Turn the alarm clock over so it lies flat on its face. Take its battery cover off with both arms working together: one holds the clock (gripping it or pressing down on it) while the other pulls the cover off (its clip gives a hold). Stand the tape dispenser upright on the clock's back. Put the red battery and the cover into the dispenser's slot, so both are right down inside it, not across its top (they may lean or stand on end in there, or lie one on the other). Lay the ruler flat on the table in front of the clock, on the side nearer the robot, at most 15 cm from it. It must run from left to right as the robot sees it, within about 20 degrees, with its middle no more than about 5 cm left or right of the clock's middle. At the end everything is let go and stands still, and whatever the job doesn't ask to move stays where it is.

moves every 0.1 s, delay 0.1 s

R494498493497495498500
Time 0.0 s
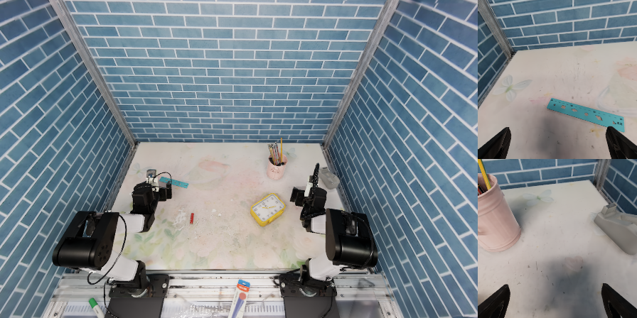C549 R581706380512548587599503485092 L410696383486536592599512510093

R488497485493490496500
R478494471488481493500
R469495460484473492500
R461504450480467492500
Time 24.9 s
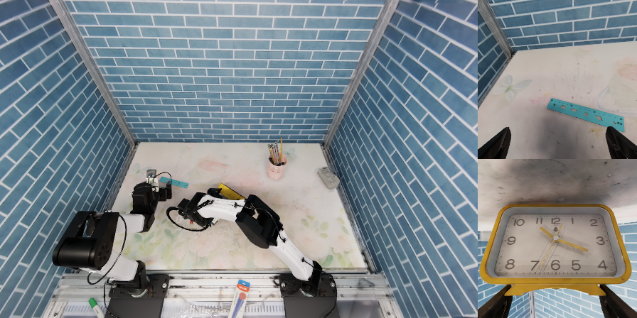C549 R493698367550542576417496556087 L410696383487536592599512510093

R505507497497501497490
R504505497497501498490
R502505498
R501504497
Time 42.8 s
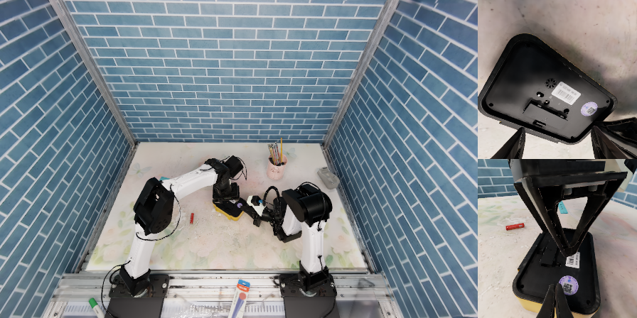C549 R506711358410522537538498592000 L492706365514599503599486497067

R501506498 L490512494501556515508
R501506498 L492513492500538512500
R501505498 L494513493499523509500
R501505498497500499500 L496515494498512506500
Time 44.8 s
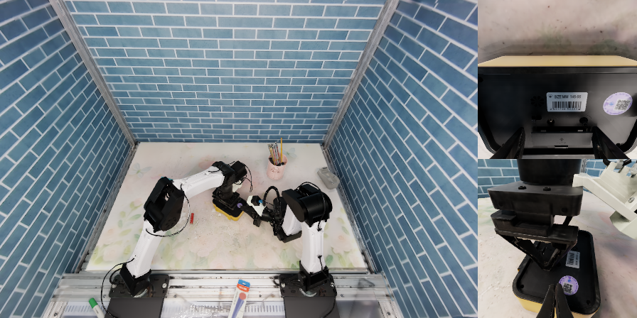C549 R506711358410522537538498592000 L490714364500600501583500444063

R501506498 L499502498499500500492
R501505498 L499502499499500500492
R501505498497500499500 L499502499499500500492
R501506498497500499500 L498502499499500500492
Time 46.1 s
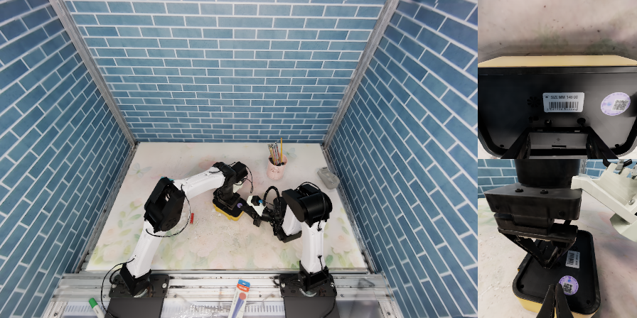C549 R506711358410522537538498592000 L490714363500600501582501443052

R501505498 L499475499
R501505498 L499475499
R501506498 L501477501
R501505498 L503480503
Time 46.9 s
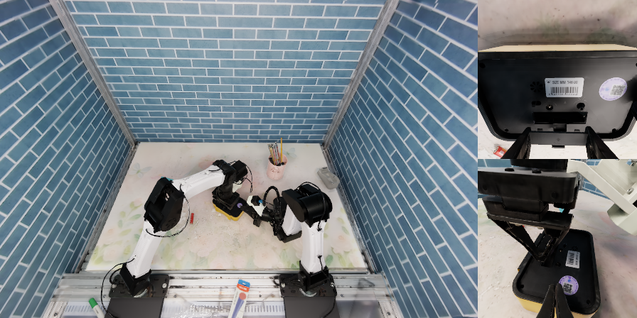C549 R506711358410522537538498592000 L489711362498600499582501443052

R501505498 L504487503502500498500
R501505498 L502489502
R501505498 L502491501
R501506498 L501494500
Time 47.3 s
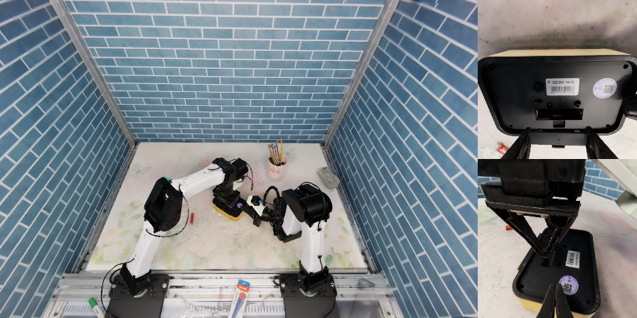C549 R506711358410522537538498592000 L490708363499600500582501443052

R501505498 L500496500
R501505498 L500496500
R501505498 L501496500
R501505498 L501497500
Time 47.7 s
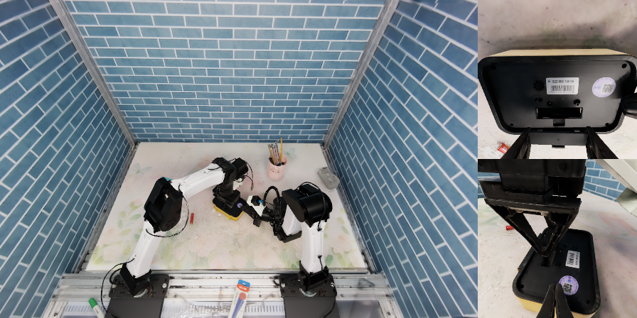C549 R506711358410522537538498592000 L490708363499600500582501443052

R501506498
R501505498
R501505498
R501505498
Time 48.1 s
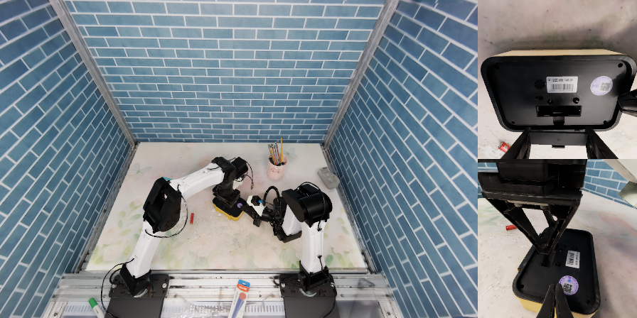C549 R506711358410522537538498592000 L490707363499600501582501443052

R502502497496500498500 L499489500499501499500
R503498495494500497500 L498476500
R512485492494500497514 L488473503492510492500
R520472489495500497510 L478476506487517487500
R535474499496505495517 L467484507483523481500
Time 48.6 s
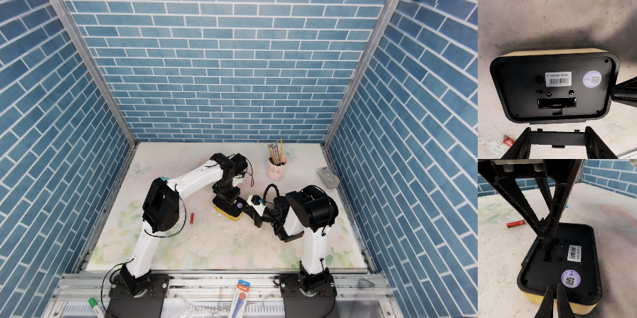C549 R508711356412529537540505591007 L490701364504600498580496440052

R544476512499509493509 L465489506483526476500
R550481522500511491516 L472489502486529470500
R552485524500512489511 L477488498490530465500
R556483531501513486518 L479487496495528462500
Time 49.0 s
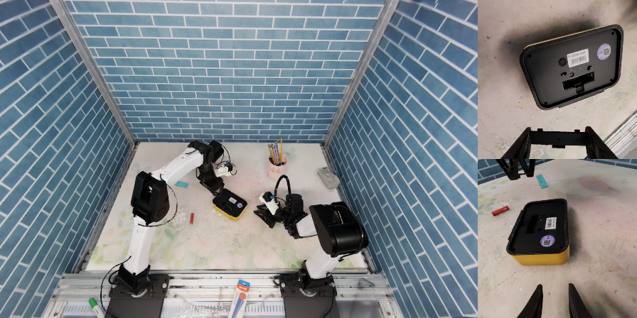C549 R525712357422545544555515582027 L476698369523596482563471428052

R560480534501514484513 L480487496499526460500
R565476540501514482519 L481486499505522458500
R569474542501514481513 L482485501509519457500
R571472545500514480519 L483484503514516457500
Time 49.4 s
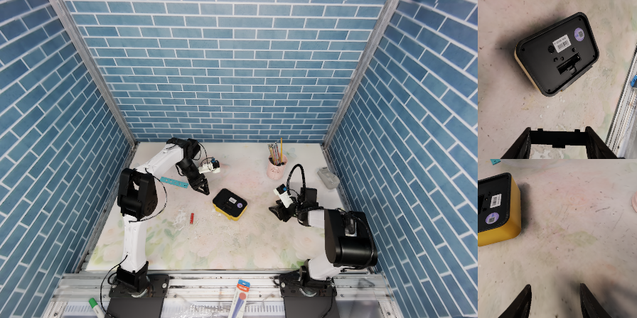C549 R546714365441564550573515567051 L466695370550582473533453418052

R573473545499514480513 L485483506519513456500
R574476544496513481520 L486483507523509458500
R575476544495512481514 L486482508526506459500
R575474544494511481511 L489483509526503465500
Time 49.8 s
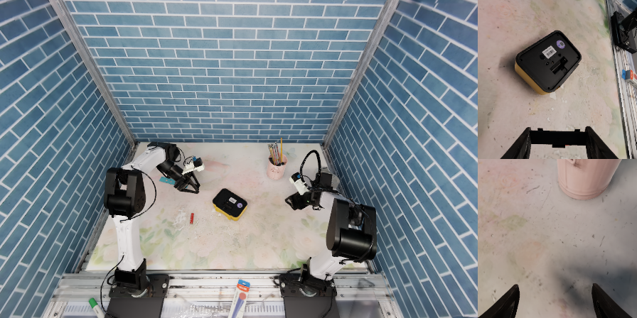C549 R569712375464580547586509551076 L458693371574563477508458410052

R575473545493510482505 L492483509524501470500
R571473543493509484500 L499487507517500479500
R568473542493508485500 L503489505511500486500
R562475540494506487500 L504492503506500491500
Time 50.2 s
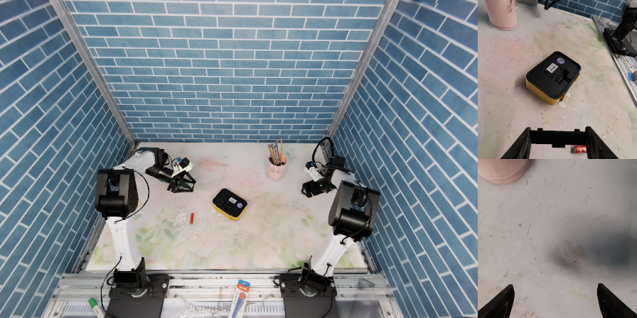C549 R592711385483593534593503538083 L454690373587548487499476403052

R558477540496505489500 L503494501503500493500
R551480538499504491500 L502496500501500494500
R546482536501503492500 L502496500500499495500
R536481534505501493500 L501498499499499496500
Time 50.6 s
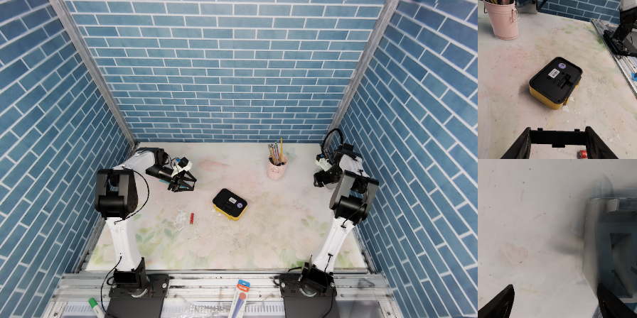C549 R609711394494598520595500531083 L455688374589545489497481402052

R532481535508500493500 L500500499498499498500
R524478532511499495500
R520475534514499495500
R515474531515498495500
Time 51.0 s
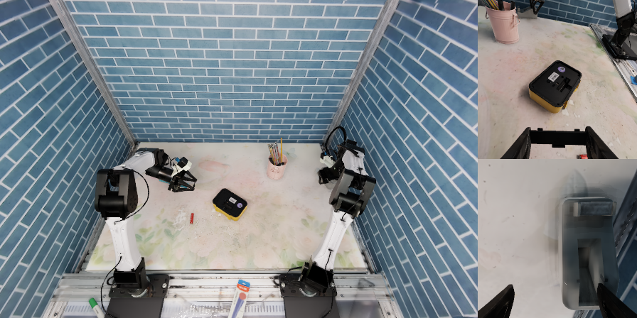C549 R615712397497599514596499529083 L455688374590542489497480402052

R515474531516498495500
R515474531516499495500
R515474531517499495500
R515474531517499495500
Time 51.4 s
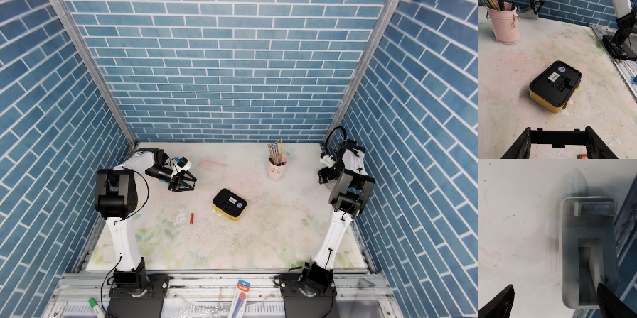C549 R615712397497599512596500529083 L455688374590542489497480402052

R515475531517499495500
R514475530516499495500
R512478528515499495500
R506484521511499497500
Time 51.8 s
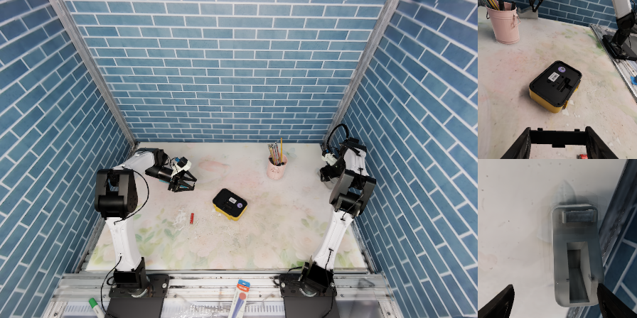C549 R618709401499598518596496529083 L455688374590542489497480402052

R500490513507498499500
R498492507505499499500
R498493504503499499500
R498494501
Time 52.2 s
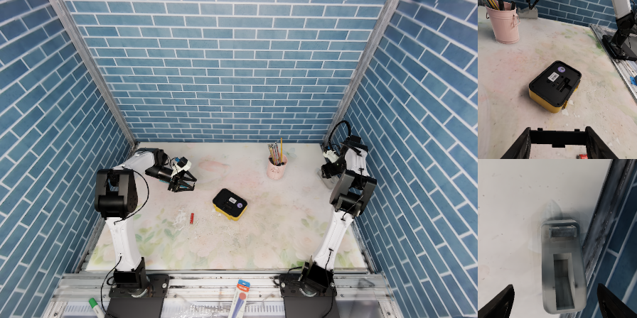C549 R620707405501597525595492529083 L455688374590542489497480402052

R498497498
R499500497
R498502497
R498503497
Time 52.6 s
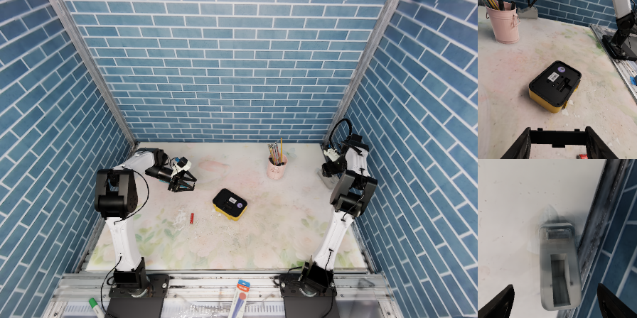C549 R620705406501596527595490529083 L455688374590542489497480402052

R499503497
R499502497
R499501498
R499501498
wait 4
R504506503500499501500
R507512505500498501500
R508520506
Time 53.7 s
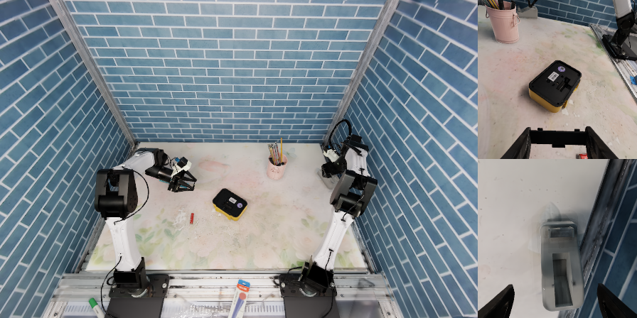C549 R620706405501596526595491529083 L455688374590542489497480402052

R508530508499498502500
R508540506499499502500
R507545505
R505540504
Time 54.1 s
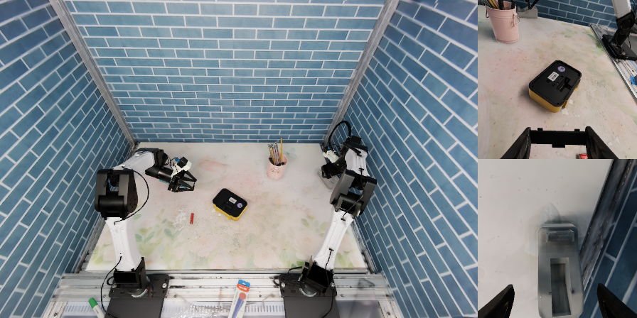C549 R620710406500596526595491531083 L455688374590542489497480402052

R504535504
R504529504499500502495
R503526503499500502495
R503523502
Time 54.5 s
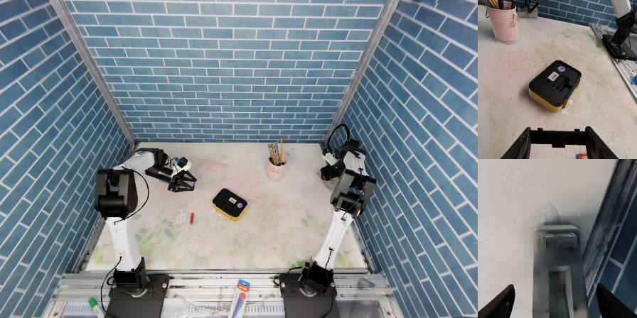C549 R621714406500596527594491531081 L455688374590542489497480402052

R503521501
R502522500498500502500
R502522500498500502500
R502519499498500502494
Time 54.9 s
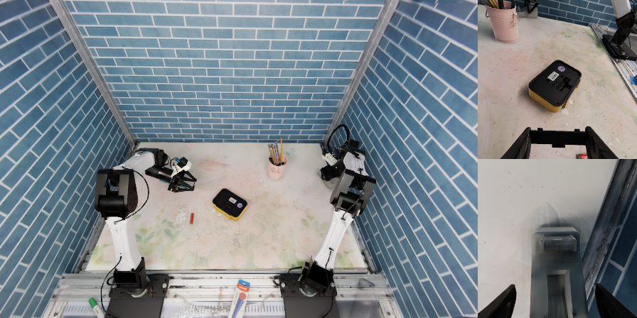C549 R621716407500596527594491532079 L455688374590542489497480402052

R501512499498500502494
R501503500
R500498502
R500495502
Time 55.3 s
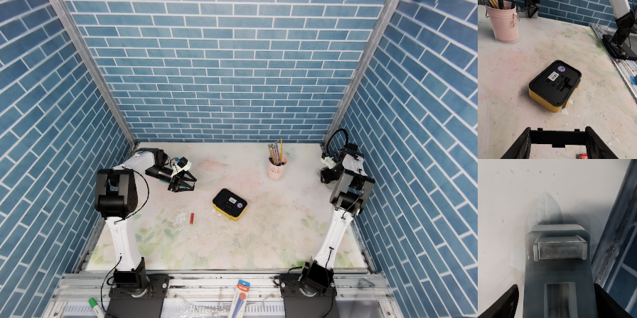C549 R622721406498597525595494532074 L455688374590542489497480402052

R500495502
R500497501500500500466
R500498500500500500466
R499500500500500500479
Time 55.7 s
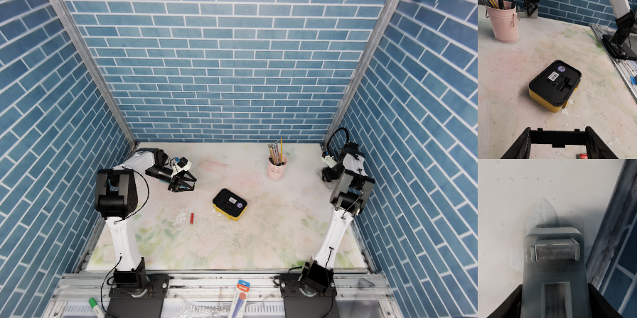C549 R622720407499597526595493532062 L455688374590542489497480402052

R499500500500500500479
R499500500500500500479
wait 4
R497495496499500500490
R494490492497501501490
R492474491498502501490
R490457490499503500490
R481452480500506501490
R474448475502508500490
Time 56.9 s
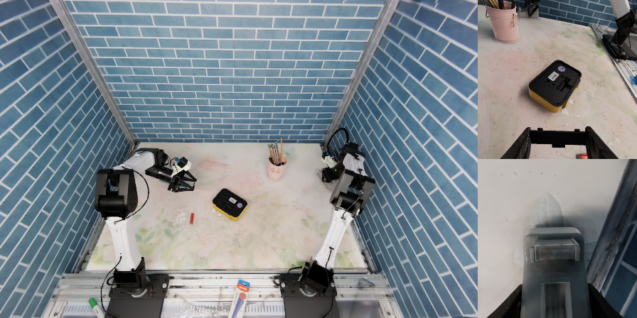C549 R620719404497597523595496530062 L455688374590542489497480402052

R467452468503511499490
R465458466504513498490
R461467460503515498490
R459472456502517498490
